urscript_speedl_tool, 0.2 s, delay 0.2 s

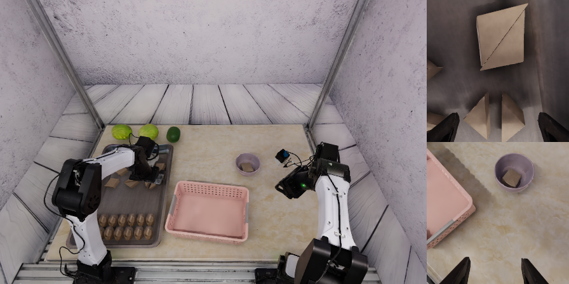R 238 697 429, -36 82 44, 78 1 63, 55. L -288 857 548, 4 98 17, 98 0 -21, 85. Camera 887, -1 74 67, 100 2 0

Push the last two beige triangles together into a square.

speedl(in_tool([0.000, 0.000, 0.000, 0.00, 0.00, 0.00]), a=5) # right
rq_move(91) # right
speedl(in_tool([0.004, -0.002, -0.001, 0.00, 0.00, 0.00]), a=5) # left
rq_move(0) # left
